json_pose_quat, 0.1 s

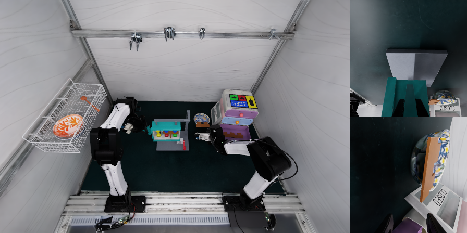R 412 -185 67, 82 1 -58, 58 5 81, 41. L 364 228 145, -1 -42 -91, 100 0 -2, 10. Camera -125 64 865, 64 -2 -76, -1 -100 1
{"right": {"position": [0.412, -0.185, 0.067], "rotation": [0.329, 0.611, 0.645, 0.320], "gripper": 0.041}, "left": {"position": [0.364, 0.228, 0.145], "rotation": [0.148, 0.688, 0.692, -0.159], "gripper": 0.010}}

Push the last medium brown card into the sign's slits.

{"right": {"position": [0.421, -0.183, 0.086], "rotation": [0.349, 0.611, 0.620, 0.348]}, "left": {"gripper": 0.000}}
